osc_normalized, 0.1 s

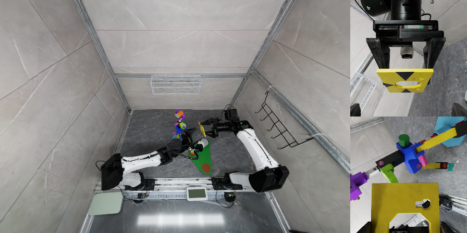R 283 -135 305, 24 84 -49, -48 -34 -81, 71. L 223 -75 315, 61 -79 -3, -47 -33 -82, 95. Camera -122 65 910, 65 -1 -76, -1 -100 0

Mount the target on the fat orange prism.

[0.000, 0.000, 0.000, 0.000, 0.000, 0.000, 0.36, 0.013, -0.015, -0.002, 0.000, 0.000, 0.000, -1.00]
